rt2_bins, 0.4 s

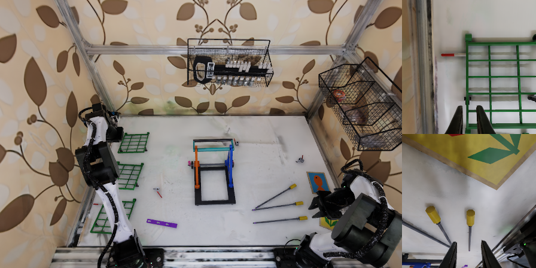R 151 -376 68, -2 31 -95, -100 -9 -1, 27. L 507 477 80, 32 -1 -95, 2 -100 1, 16. Camera -130 63 898, 63 0 -77, 0 -100 0

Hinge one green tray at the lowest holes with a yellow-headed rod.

0 128 128 128 129 128 128 179 128 128 128 128 128 128 214
